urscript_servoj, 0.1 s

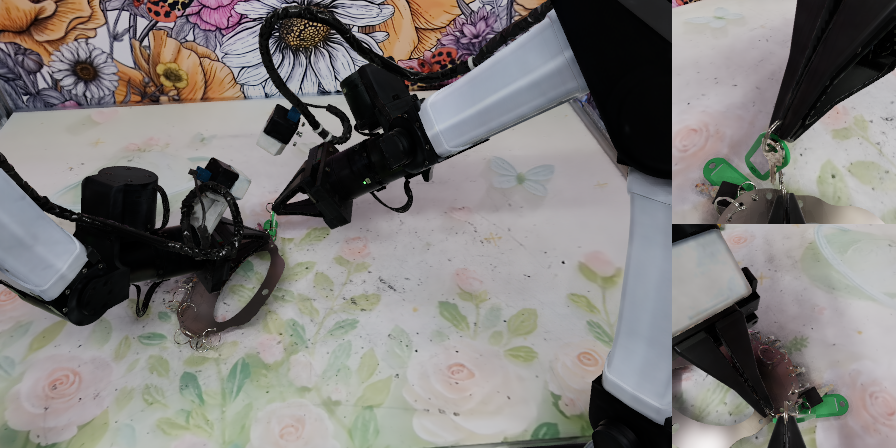R joints 29 108 60 1 -44 -33, 329 11 85, 10 84 -54, 99 -15 -5, 1. L joints -28 106 26 54 28 8, 310 47 46, 48 -79 -39, -84 -54 6, 2. Camera -137 -39 512, 71 -3 -71, -6 -100 -2
servoj([0.4999, 1.8881, 1.0424, 0.0099, -0.7619, -0.5707]) # right
rq_move(251) # right
servoj([-0.4972, 1.8535, 0.4592, 0.9460, 0.4927, 0.1477]) # left
rq_move(249) # left

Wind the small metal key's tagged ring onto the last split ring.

servoj([0.5012, 1.8931, 1.0268, -0.0095, -0.7380, -0.5690]) # right
rq_move(255) # right
servoj([-0.4941, 1.8400, 0.4699, 0.9860, 0.4934, 0.1538]) # left
rq_move(255) # left
